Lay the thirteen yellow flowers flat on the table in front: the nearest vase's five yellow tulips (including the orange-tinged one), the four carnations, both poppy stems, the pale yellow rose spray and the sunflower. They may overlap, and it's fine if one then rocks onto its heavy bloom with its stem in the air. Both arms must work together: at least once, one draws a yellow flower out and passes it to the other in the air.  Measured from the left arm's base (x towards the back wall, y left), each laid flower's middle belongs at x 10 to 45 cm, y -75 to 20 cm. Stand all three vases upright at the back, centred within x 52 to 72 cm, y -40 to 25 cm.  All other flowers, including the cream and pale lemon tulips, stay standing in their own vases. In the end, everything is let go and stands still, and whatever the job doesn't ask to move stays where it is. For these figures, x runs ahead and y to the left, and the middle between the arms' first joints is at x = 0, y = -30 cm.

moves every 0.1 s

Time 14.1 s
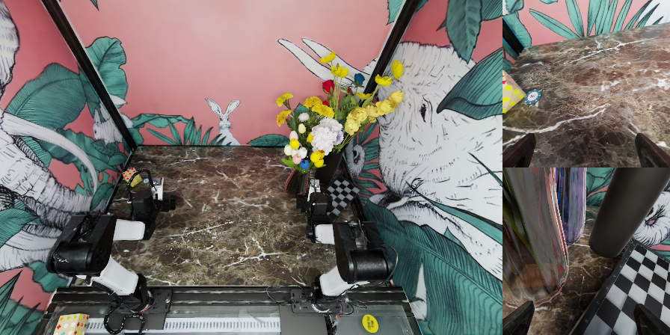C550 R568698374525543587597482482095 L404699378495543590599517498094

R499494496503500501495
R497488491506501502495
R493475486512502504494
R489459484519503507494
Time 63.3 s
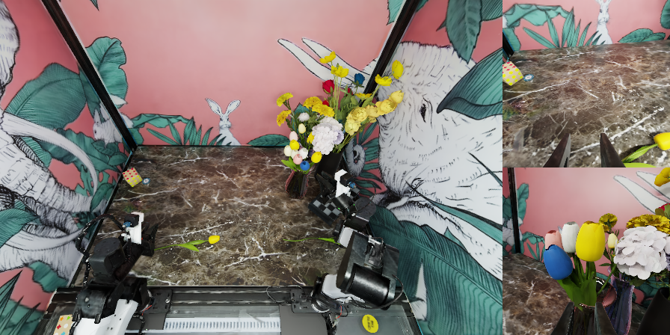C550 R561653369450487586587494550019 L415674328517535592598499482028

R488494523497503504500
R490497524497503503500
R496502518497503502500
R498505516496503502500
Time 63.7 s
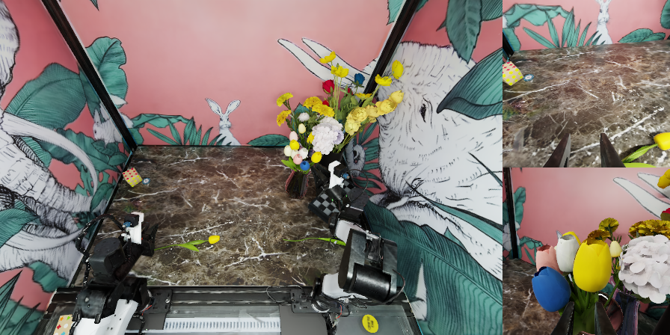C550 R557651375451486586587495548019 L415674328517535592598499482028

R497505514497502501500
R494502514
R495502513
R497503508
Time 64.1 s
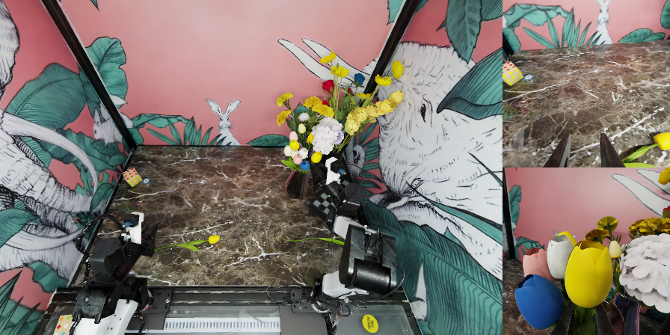C550 R556651379452486587588496548019 L415674328517535592598499482028

R498503507
R497503506
R495502508
R495502509
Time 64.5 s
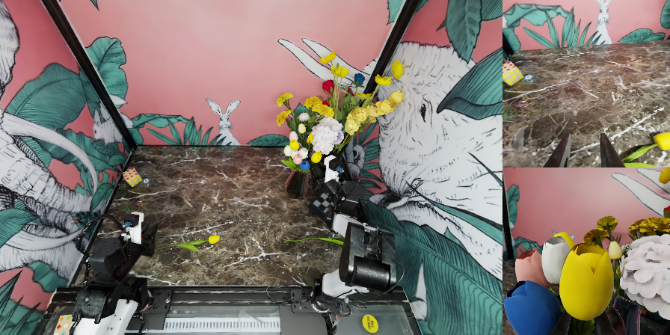C550 R555651381453486587588496547019 L415674328517535592598499482028

R496502507
R498503504498500500495
R499504502498500500495
R498504501498500500494
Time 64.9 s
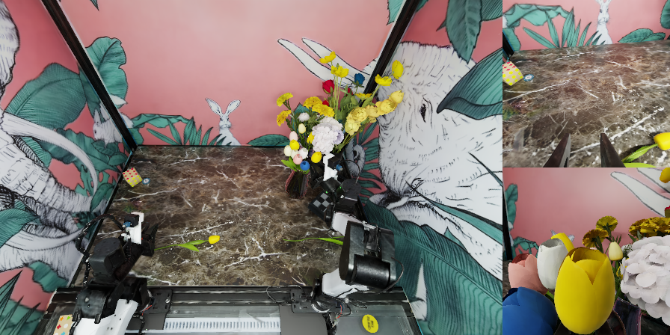C550 R555651383453487587588496547014 L415674328517535592598499482028

R498503501498500500495
R498503500499499500495
R499502500499499500495
R499501500500499500495
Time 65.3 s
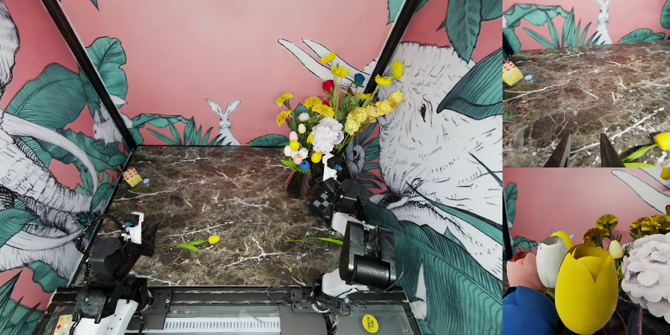C550 R554651383453487587588497547005 L415674328517535592598499482028

R499501500500499500495
hold
hold
hold
R500501500500500500507
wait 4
R500491497
R501482495
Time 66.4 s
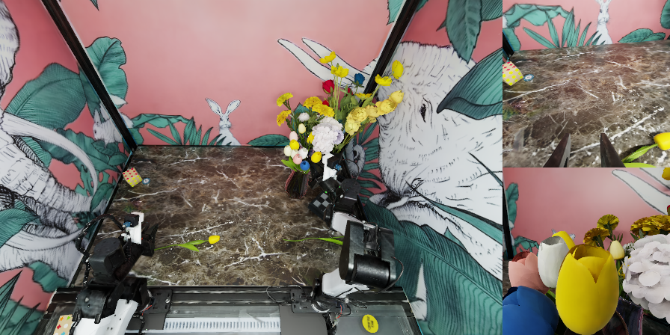C550 R554651383453488587588497547004 L415674328517535592598499482028

R501464491
R501446486
R500432482
R501431480
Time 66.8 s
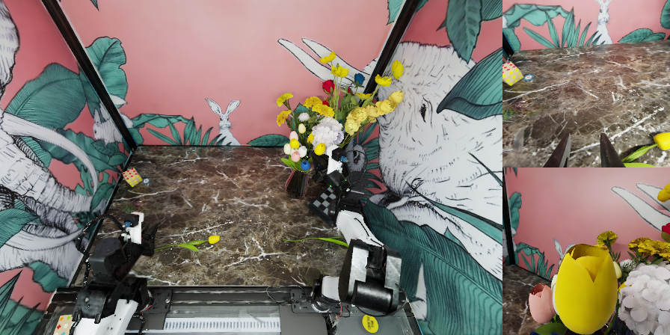C550 R554635380452486587588495547004 L415674328517535592598499482028

R502438482
R503445483495500502500
R503448483494500502500
R502448481494499502500
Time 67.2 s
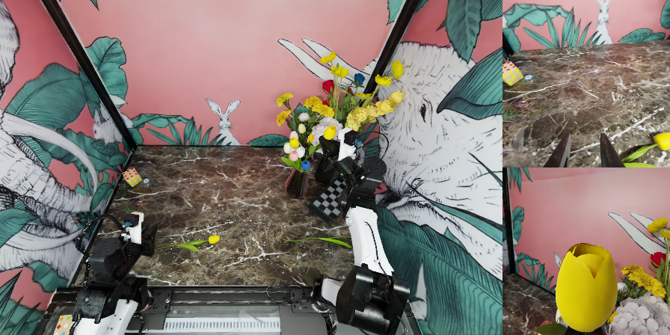C550 R555617377453485587588493547004 L415674328517535592598499482028

R501447479495499502500
R500448477495499502500
R500448476495499502500
R500448475495499503500
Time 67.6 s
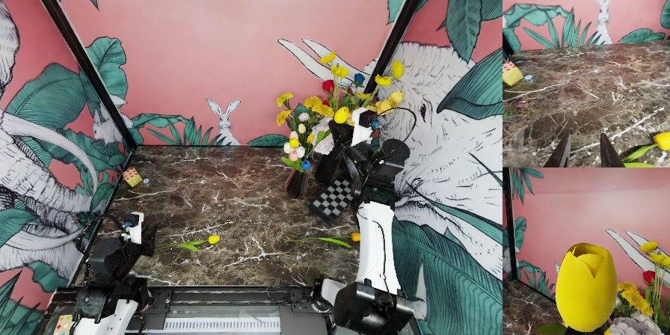C550 R556598373453485587588493547004 L415674328517535592598499482028

R510453467495499503500
R520461462494499503500
R524485458492498501500
R518503456491496499500
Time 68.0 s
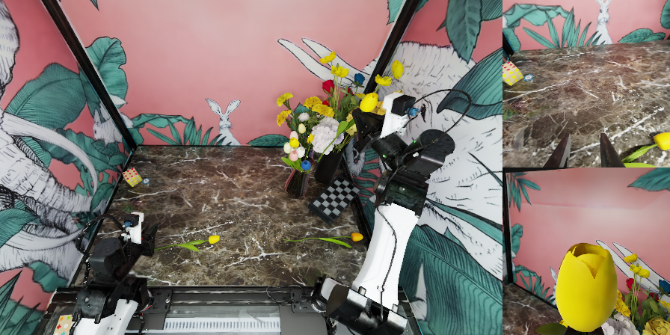C550 R566582362457486589590491543004 L415674328517535592598499482028

R505512463491494498500
R490523467491493494500
R480534472490493489500
R479538475490495487500
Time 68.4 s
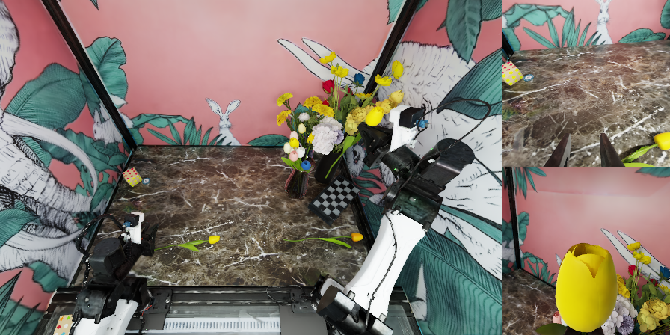C550 R566587354453496588588489547004 L415674328517535592598499482028

R479543477490496485500
R480545479490496483500
R480542480491497484500
R478543480491496483500
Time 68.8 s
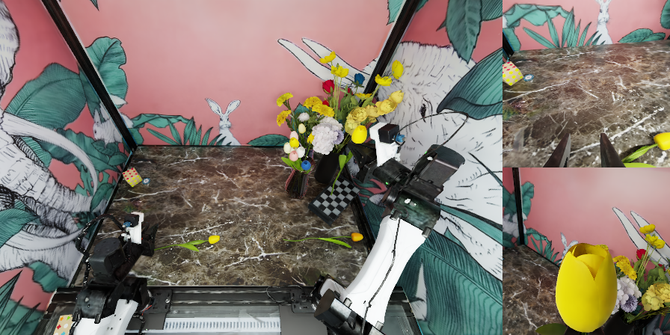C550 R563600350451511587584481550004 L415674328517535592598499482028

R476545481491496482500
R478541482491496483500
R479543483491497482500
R481547483490497482500
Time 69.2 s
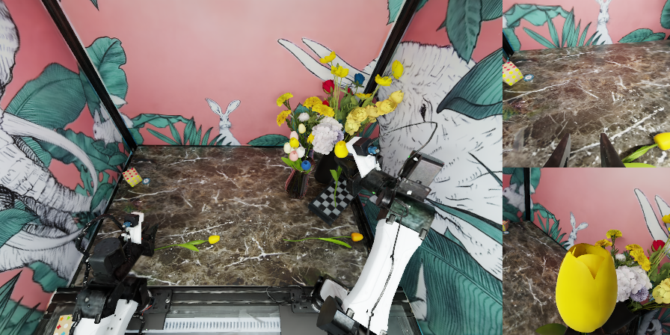C550 R556611347451526583578471556004 L415674328517535592598499482028

R483545485490497484500
R485546485489497483500
R485547485489497482500
R487544486490498484500
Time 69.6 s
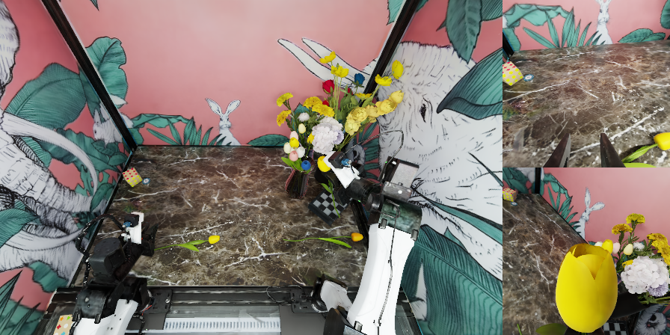C550 R551623345452542577569464563004 L415674328517535592598499482028

R489544484490498483500
R490544485490498482500
R491540486490498484500
R493542485490498484500
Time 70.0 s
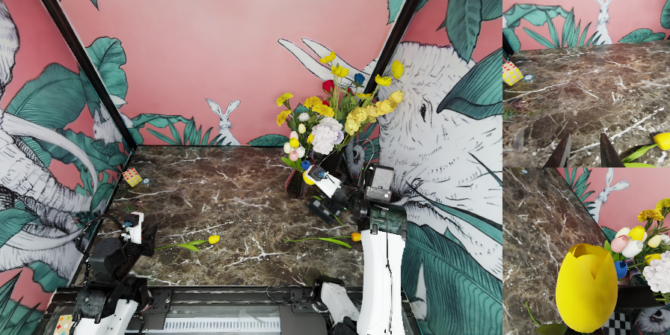C550 R546635342456557570559460570004 L415674328517535592598499482028

R495544484490498483500
R495539484491498485500
R496539483490498483500
R497540484490498482500
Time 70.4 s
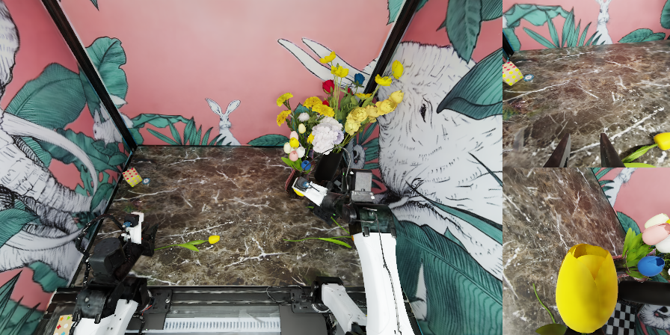C550 R542647339463569561548458577004 L415674328517535592598499482028

R497537484491498484500
R500540483491498484500
R501541482491498483500
R501535484492498485500
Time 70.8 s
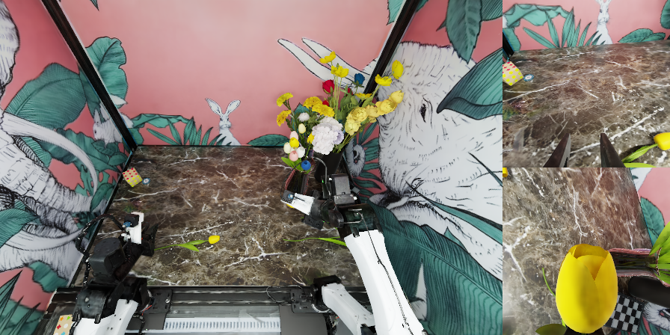C550 R539659336471581552536459584004 L415674328517535592598499482028

R501536483491498484500
R502538484491499483500
R502537484491500485500
R504541484490500484500
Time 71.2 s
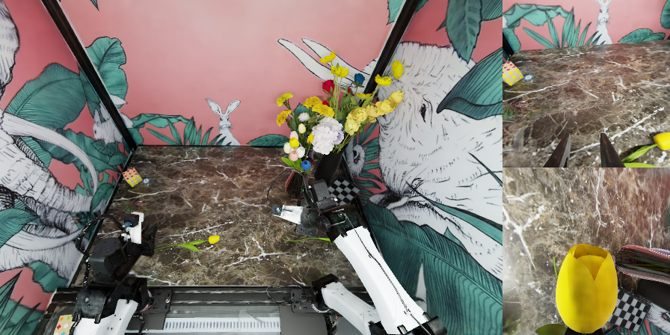C550 R537670332482588543524461589004 L415674328517535592598499482028

R505540484490500484500
R505535486491500486500
R503538486491499485500
R503539487492499484500
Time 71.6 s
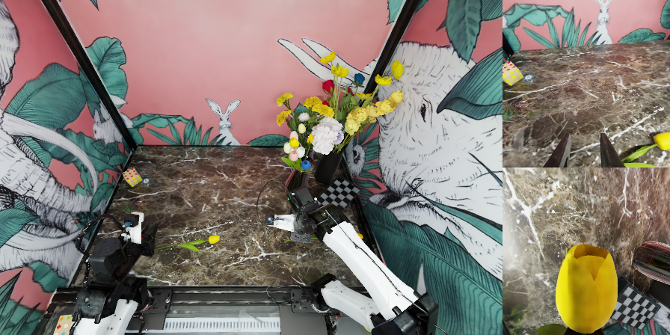C550 R537681328495594534514467594004 L415674328517535592598499482028

R503535488493499485500
R504537490494501487500
R504538493496501489500
R503543492496501489500
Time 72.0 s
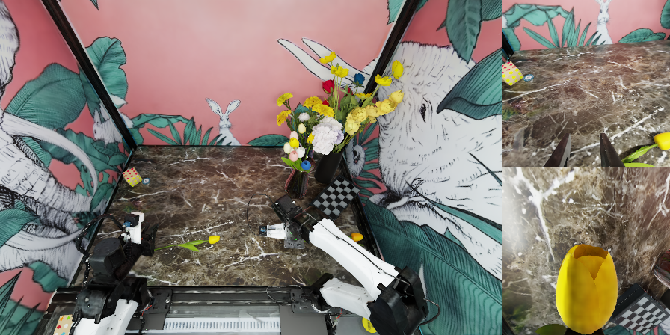C550 R536694325507596526505474596004 L415674328517535592598499482028

R504543494497501492500
R504536497500502496500
R504529500502503499500
R502524500502503501500
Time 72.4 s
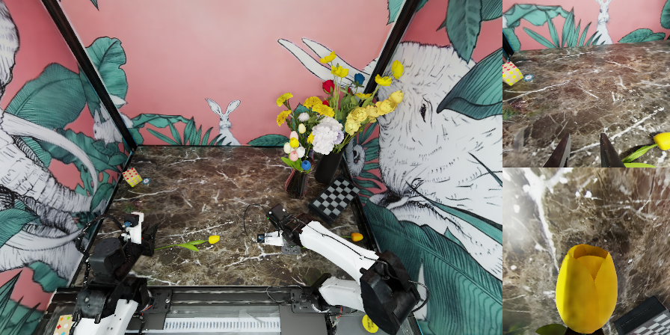C550 R536705324512596524504476597004 L415674328517535592598499482028

R501520500
R502516498
R503513497
R504512496
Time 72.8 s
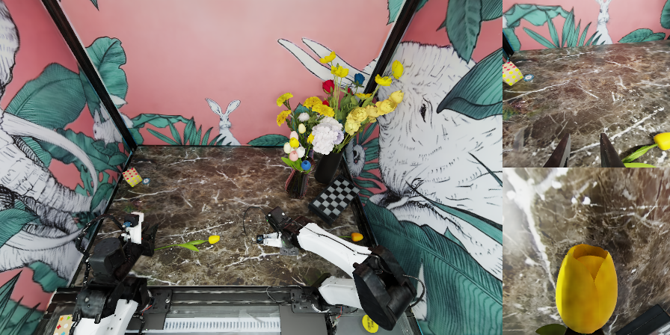C550 R536710326511596525504474596004 L415674328517535592598499482028

R505512494
R505513493
R505513493
R505512493
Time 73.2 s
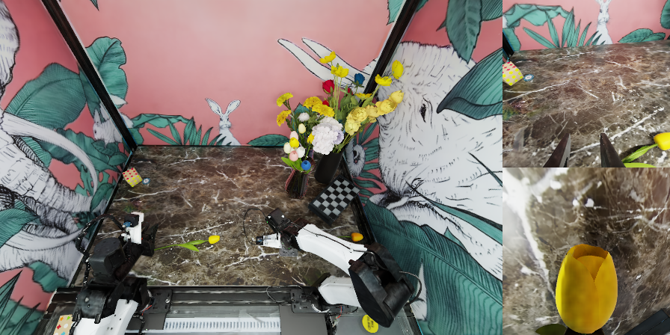C550 R536713326511596526504474596004 L415674328517535592598499482028

R505509494
R505506494
R505504493499501499526
R505504492498501499526
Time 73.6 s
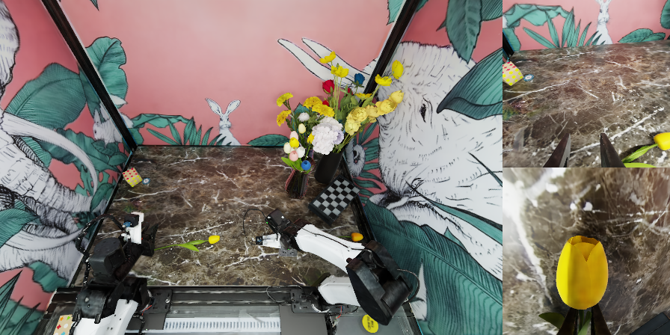C550 R535714326511596526504473596020 L415674328517535592598499482028

R506504491498501498517
R506502493
R504501495
R503499496
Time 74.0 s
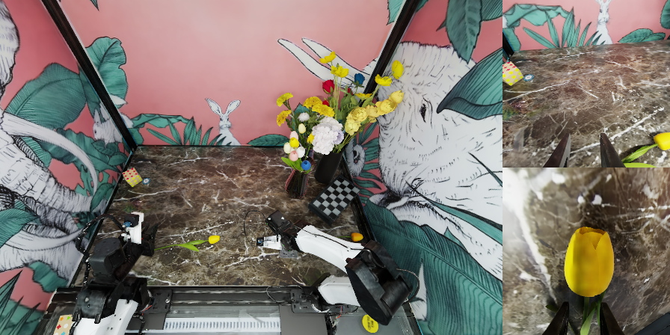C550 R536715325512596525505474596028 L415674328517535592598499482028

R502499498
R501499498
hold
hold
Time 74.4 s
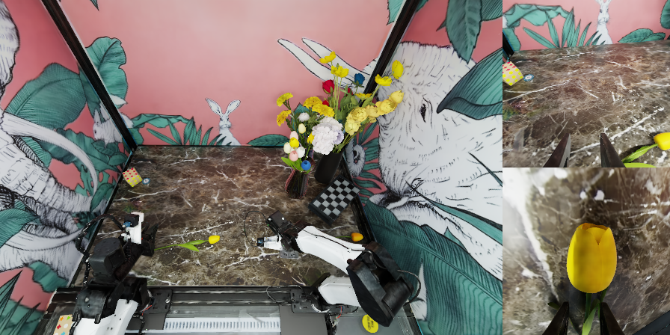C550 R537715324512596525506474596028 L415674328517535592598499482028

hold
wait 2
R499491498
R498483496
R496464494501501503540
